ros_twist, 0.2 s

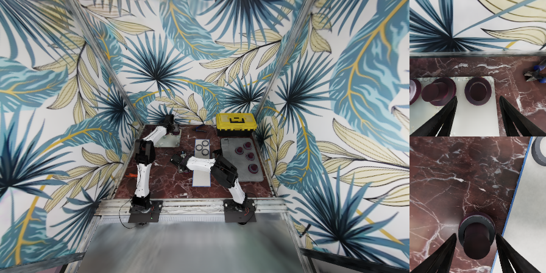R 256 68 39, 37 10 -92, 25 -97 0, 65. L 613 200 96, 67 -2 -74, -2 -100 1, 69. Camera -110 -56 888, 62 -2 -79, -2 -100 2

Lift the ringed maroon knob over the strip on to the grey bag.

right_twist: {linear: {x: 0.000, y: 0.000, z: 0.000}, angular: {x: 0.00, y: 0.00, z: 0.00}}
right_gripper: {position: 0.065}
left_twist: {linear: {x: 0.001, y: 0.004, z: -0.032}, angular: {x: -0.01, y: 0.03, z: 0.00}}
left_gripper: {position: 0.071}
